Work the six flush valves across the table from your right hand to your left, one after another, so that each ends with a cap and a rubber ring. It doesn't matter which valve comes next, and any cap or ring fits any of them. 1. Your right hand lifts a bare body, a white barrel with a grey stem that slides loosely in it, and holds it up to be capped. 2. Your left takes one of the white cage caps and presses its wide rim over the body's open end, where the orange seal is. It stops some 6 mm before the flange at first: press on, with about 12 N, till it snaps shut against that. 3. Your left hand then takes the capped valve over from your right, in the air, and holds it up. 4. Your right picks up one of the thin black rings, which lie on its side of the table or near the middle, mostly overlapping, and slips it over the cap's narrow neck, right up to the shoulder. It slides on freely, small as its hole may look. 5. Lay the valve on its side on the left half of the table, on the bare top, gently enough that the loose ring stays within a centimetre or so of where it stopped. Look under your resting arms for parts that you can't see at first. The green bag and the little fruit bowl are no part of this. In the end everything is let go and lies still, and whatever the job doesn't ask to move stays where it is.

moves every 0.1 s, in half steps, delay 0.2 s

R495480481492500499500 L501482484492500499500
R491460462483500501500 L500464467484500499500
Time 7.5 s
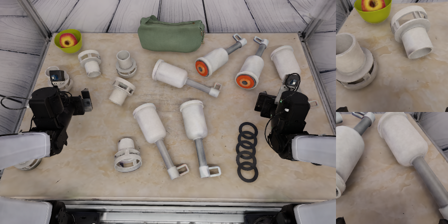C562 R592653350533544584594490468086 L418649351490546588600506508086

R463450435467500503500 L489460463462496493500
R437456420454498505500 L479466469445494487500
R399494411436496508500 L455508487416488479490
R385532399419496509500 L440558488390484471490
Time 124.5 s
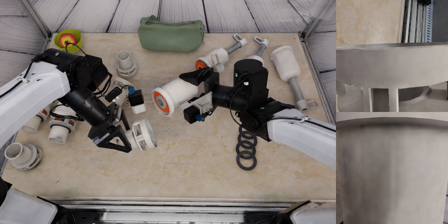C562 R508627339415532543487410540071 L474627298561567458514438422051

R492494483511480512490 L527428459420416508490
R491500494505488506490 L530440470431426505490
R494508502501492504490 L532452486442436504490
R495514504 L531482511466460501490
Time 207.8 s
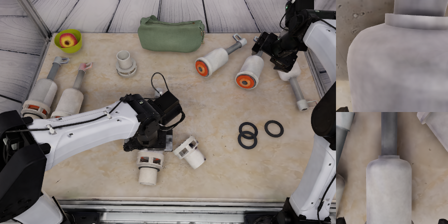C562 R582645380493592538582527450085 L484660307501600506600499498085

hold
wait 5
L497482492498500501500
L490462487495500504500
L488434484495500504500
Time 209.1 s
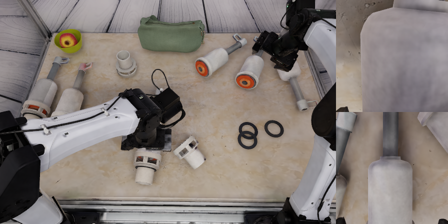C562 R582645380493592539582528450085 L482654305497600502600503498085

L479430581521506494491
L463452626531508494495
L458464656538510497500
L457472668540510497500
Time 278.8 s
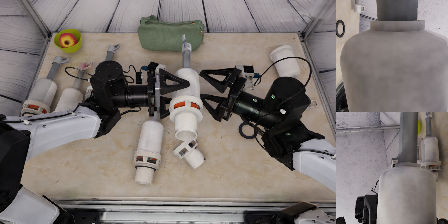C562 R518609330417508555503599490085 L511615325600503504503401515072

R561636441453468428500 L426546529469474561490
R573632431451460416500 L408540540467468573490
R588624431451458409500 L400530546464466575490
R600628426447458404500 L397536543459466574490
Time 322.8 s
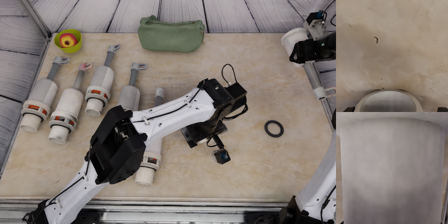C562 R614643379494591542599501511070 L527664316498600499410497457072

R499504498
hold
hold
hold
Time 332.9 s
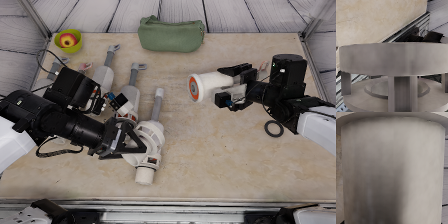C562 R533630346430544557493417556070 L481618288581555479555417494051

R384478430534426532490 L535472533516506485490
R410492441521442524490 L531470524515506486490
R450492460513466517490 L523470510515506486490
R476492475507480512490 L518468504513506487490
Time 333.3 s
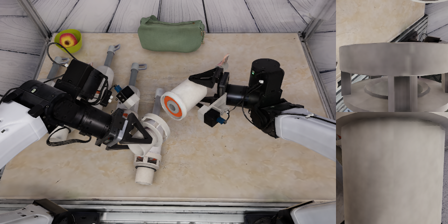C562 R512626337407522530489407534070 L484619294581555479554416493051

R491490484504490509490 L516470501513506487490
R495494486502494506490 L514470499513506487490
R496500488 L514470499512506489490
R499506488 L514470499512506489490
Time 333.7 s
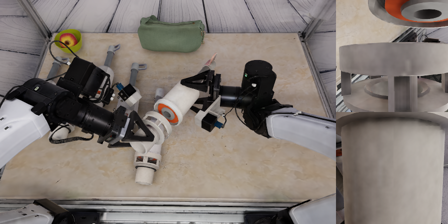C562 R507624334404516521490405528070 L485618295581554480554416492051

R499508488 L512472499512504489490
R498510491 L509478498508504491490
R498506494 L503484498505502494490
R499504498 L500490497
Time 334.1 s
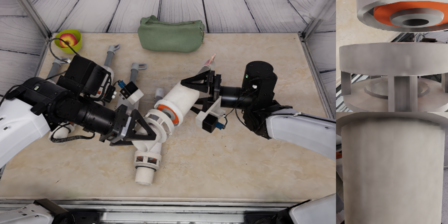C562 R507624333403515520491404528070 L486617296583553480551415488051

L500494497
hold
hold
hold
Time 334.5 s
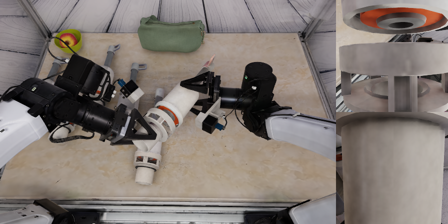C562 R507624332403515519491405529070 L487615295584551480549414486051

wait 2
R498500497 L503504498501496502490
R492500493500498500490 L506506495501490502490
R490498490500496500490 L505508496501490502490
R487496490 L500514500500490503490
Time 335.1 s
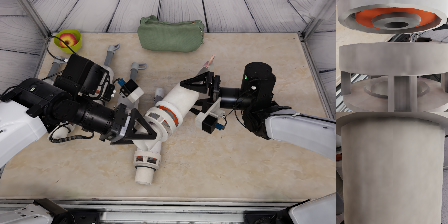C562 R506625332403515519491405529070 L487614295584551481548414486051

R492496493 L497518510499492506490
R495496496 L497522510498494507490
R498496501 L495522506498496507490
R500494503 L495522506498496507490
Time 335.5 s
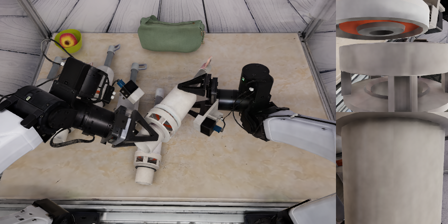C562 R505625331403515517491405529070 L488613294586549483547413486051

R497494500500498500490 L496520505498496507490
R495494496 L496516505499496506490
R492494493 L498510504
R490492493500496500490 L500506503
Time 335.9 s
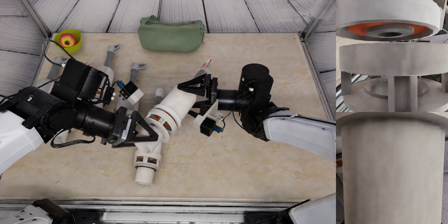C562 R505625331403515517491405529070 L488615294585551484549414487051

R490492493
R492492493501496502490
R491492492
R488490491501496502490
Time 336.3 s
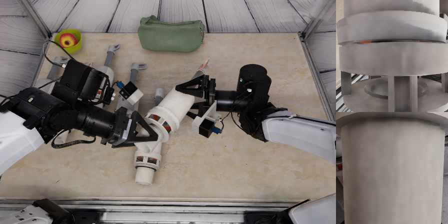C562 R503625329402515515490405529070 L488615295584552485550415487051

R488490491 L504500509
R491492492 L509502521502496499490
R491492492 L508502527
R494492495 L507496530506498498490
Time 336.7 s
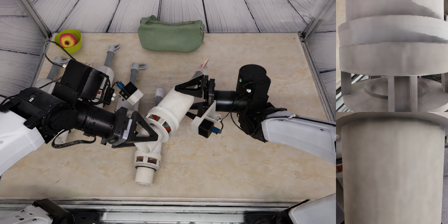C562 R503625329402515515490405529070 L488616295584552485551415488051

R494490492 L507496535509502498490
R493488490501494502490 L508496544510504497490
R490488487502492503490 L509498568515508496490
R487486483502490503490 L510500593519510495490
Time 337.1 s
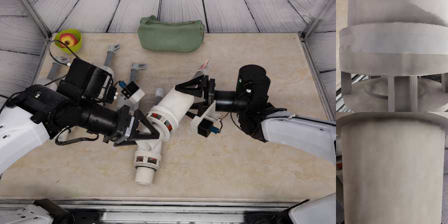C562 R503626330403516517490405530070 L488617297584552484551415490051

R485484477502486503490 L512502612524512495490
R479482469505480504490 L509502621528510494490
R469478453508472507490 L506500601529504495490
R460472440509464508490 L503496583531500494490
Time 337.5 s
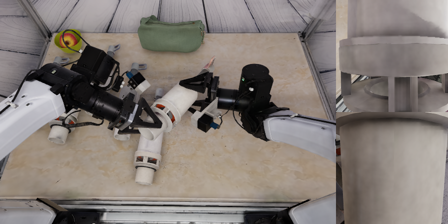C562 R507627335405518527491406534070 L490618304583550476549413488051

R454468430510458510490 L497488522526488498490
R453468428510456510490 L494480472520480500490
R453468428510458510490 L492478446517478502490
R467468440510462510490 L494474439512478503490
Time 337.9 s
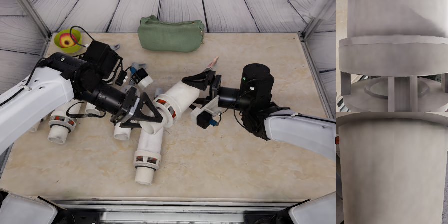C562 R508628337407519530492406534070 L490619306583549474548413487051

R487472467508478507490 L503480475508484501490
R501480484506488505490 L507486500509490498490
R506484498507496502490 L507492515506494498490
R504486499506498501490 L506494518508496497490
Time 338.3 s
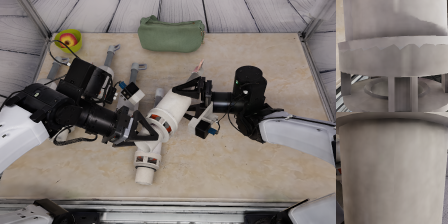C562 R501626328402516515490406531070 L488617295583552483551415489051

R504486499 L505494516509496498490
R502490499 L504496515509496498490
R500494497 L501496512507496500490
R498496494 L500498510506498501490
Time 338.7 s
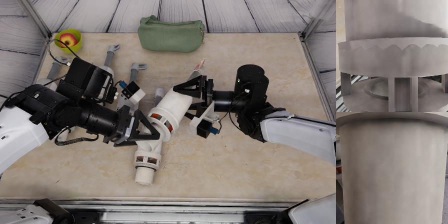C562 R502625329402515515490405529070 L489616296584552484551414489051

R497498492 L499498508
R497500492 L499500506
R498500494 L499500506
R498500494 L499498506
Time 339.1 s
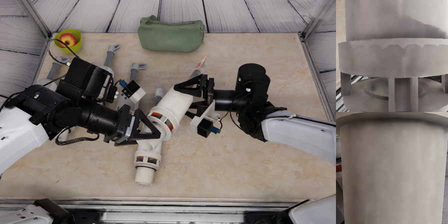C562 R502624329402515515490405528070 L489616296584552485550414489051

R498500494 L499498506
R498500494 L499498506
R496500495 L501498504
R496500495 L501498504
R496502495 L501498504
R496500495 L501498504
R496500495 L501498504
R496502495 L501498504503500500525
R496502495 L501498504503500500525
R500502500 L500498503500500500519
R507508515500508497490
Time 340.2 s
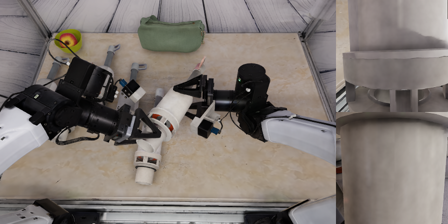C562 R502623327402514512490405528070 L489616297584552486551415486065

R507508515500508497490 L502496499496498498500
R507508515500508497490 L502498499494498499500
R507508515499508498490 L477488493493500500511
R507508515499508498490 L453480485488504501510
R507508515499508498490 L437470483488504501506
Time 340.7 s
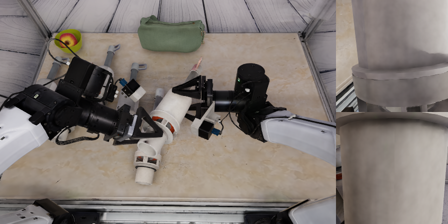C562 R501623326401514510490405528070 L489616297584553486551415485077

R507508520500510497490 L433470468486510501500
R507510522499512498490 L445474454482514499500
R507510522498512497490 L454476450479514496500
R505508496503510498490 L483494425471526492500
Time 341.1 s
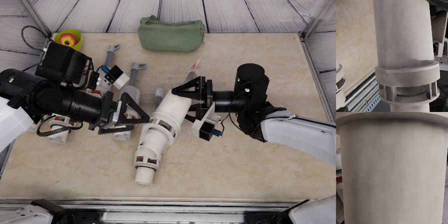C562 R501623325401513508489404527070 L480611303583555493553417484085

R501506469507506500490 L506510402464538489500
R497510430513502500490 L522524390458542492500
R492504403517496502490 L525526391458542492500
R490508404513494500490 L517512409464530492500
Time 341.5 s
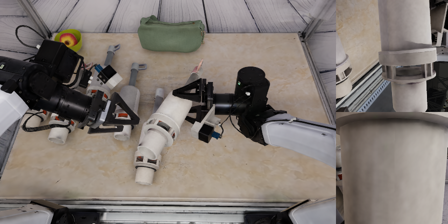C562 R501625323402514511489404527070 L476611301582555484553417483085

R494516419509494498490 L507504427468518491500
R499514456 L502494440473510491500
R501512482 L500492444474508492500
R503504500 L502492446474506492500
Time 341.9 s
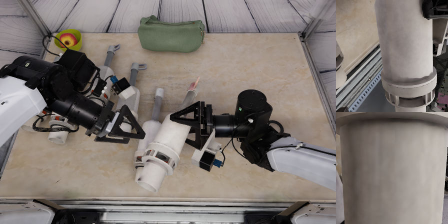C562 R500626307401514506487403523070 L479614295579554471551416481085

L500492447472506493500
L500490454476504495500
L501488464482502496500
L499490476486502498500
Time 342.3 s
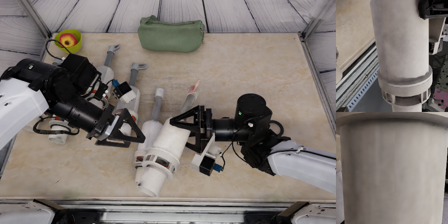C562 R500627306401515506487403522070 L479615293579551467548414484085

L497492482492500499500
L497494490
L498498497
hold
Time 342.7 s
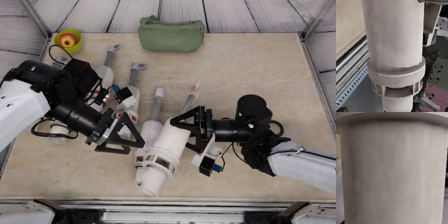C562 R500628306401515507487403522070 L479613289580547463547412489085

hold
L500502503
L500502503
L500502503
L500502503
hold
L500502503
L500502503
L517510519501496502500
L535516539503492500500
L556526553503490500500
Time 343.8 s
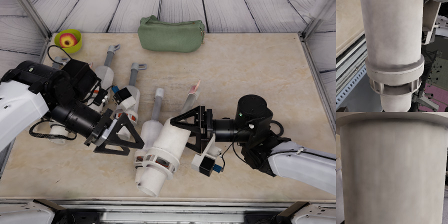C562 R500627307401515507487403521070 L479613289580547463547412490085

L568534563503486500500
L574538554503488500500
L576536543504490499500
L572534528504492499500
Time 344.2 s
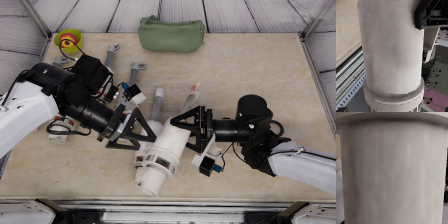C562 R500627307401515507487403521070 L486616293581547466547412491085

L568536516504494499500
L553534510503496500500
L542530506
L523522507502498503500
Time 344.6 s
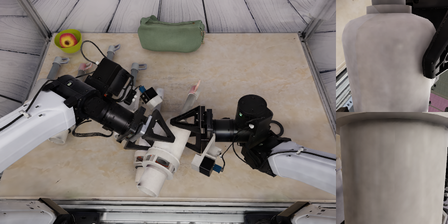C562 R500627307401515507487403521070 L496621294582547466547412493085

L509518506
L503510508
L504510509
L504510509
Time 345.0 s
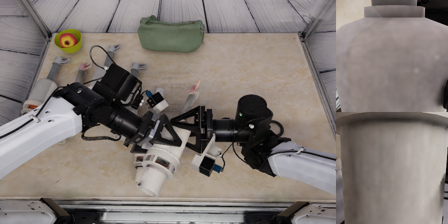C562 R500627307401515507487403521070 L499623292581547465548413494085

L504508509
L504508509
L504508509
L503508508504500502469
L504506505501500502469
L502506503501500502482
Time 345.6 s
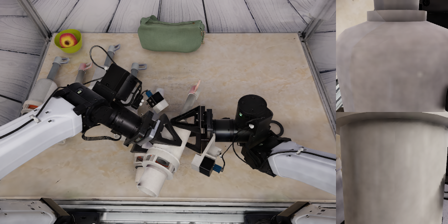C562 R500627307401515507487403521070 L499624293581548467549413493078

L502504503500500500483
L502502503500500500483
L501502502
hold
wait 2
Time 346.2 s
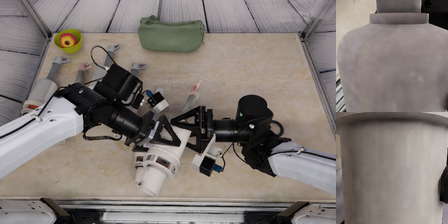C562 R500628307401515507487403522070 L499624293581548466549413493072

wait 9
R499498498500500500516
R499498498500500500516
R499498498500500500514
R502502506 L499490496
R502500506 L501488494
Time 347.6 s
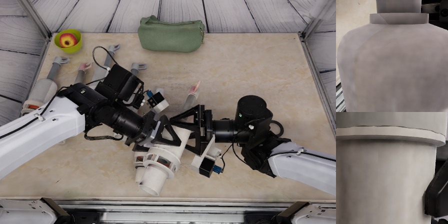C562 R500627306401515507487403521085 L499626294580550467551414493072

R504500505 L501488494
R529498495497498500500 L501488494
R556496488497494500500 L501488494
R575494480496492501500 L499490496
R583500474497492500500 L495496494
R574508471496492498500 L494500495
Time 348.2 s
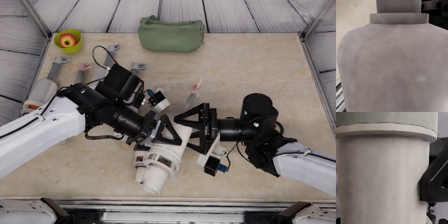C562 R504625306401514507488403521086 L500625294581548467548413492072

R563522470492492496500 L495500496
R564554482468512484492 L487496530499484508490
R569574495451532475492 L480494560498470514490
R590590497435550461500 L468488600495450519490
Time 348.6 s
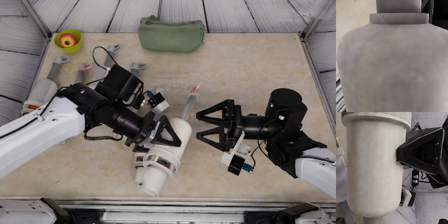C562 R516621306401513509489402518084 L499625293581548466550413494072

R609606498422564451500 L462476632494436522490
R622608505420568445500 L460470646491432522490
R625606505421568442500 L462474648490432523490
R629602505420566441500 L460484646484432522490
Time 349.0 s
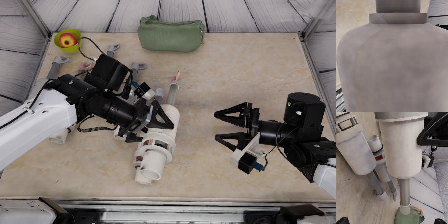C562 R531628310410531530484411542078 L494624305582555483557419510072

R631600501420564438500 L456494644480432523490
R636598500419560436500 L454494644477430520490
R638594496419558436500 L454492644479430519490
R642590492416556436500 L463480626487444513490
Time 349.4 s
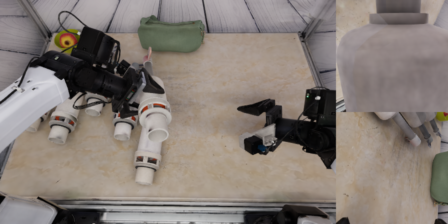C562 R551637316436563544483432572078 L488620326577563505558426535072

R643586486413552435500 L472472609495458506490
R644580481409546433500 L482478572500474503490
R643576474406542433500 L488490544501484502490
R617556486426532449500 L494500525500490503490
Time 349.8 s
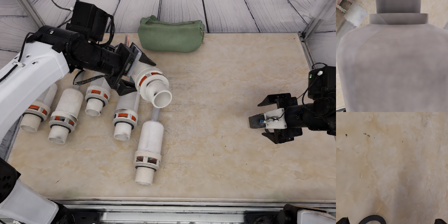C562 R572647322470590531490465593078 L484616343571568520550432553072

R592536498445524461500 L497502522501492502490
R555520483463514478500 L497502522502494503490
R527514469470506487500 L498500524504496502490
R510518454474504495500 L498498524506496501490
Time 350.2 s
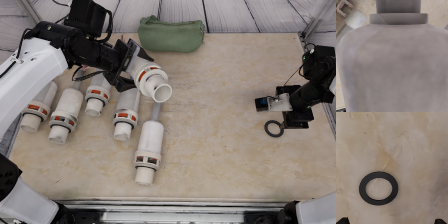C562 R590653328496599510501490600078 L483615344570569521549433557072

R505522454476502498500 L498498517
R503520458477500500500 L498496511
R502520460477500500500 L500494510
R501520464480500500500 L500496507
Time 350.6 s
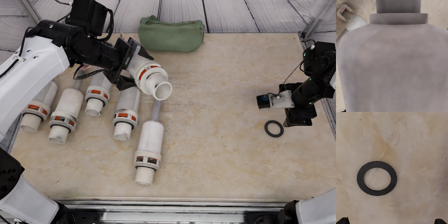C562 R592652328500600507503493600078 L483616346569569522548434557072

R499516473486500501500 L501496504
R499508483491500502500
R499504488
R500504493
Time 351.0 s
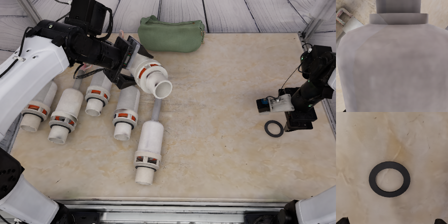C562 R592654324501600499504501600078 L483616347569569524548433556072

R498504497
R499504498
hold
hold
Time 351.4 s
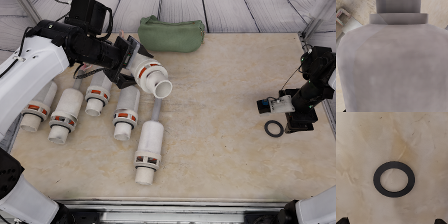C562 R592654323500600497504503600078 L483615347569569524548432556072

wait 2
R502526516507498500500
R506550528512498499500
R506574531512498499500
R508582537513498497500
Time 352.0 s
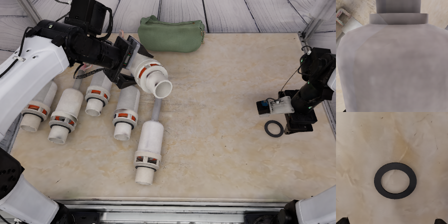C562 R592656322500600497504503600078 L483615347569569524548432556072

R505566529512498499500
R504550522509498498500
R503530518509498498500
R501520514507498500500
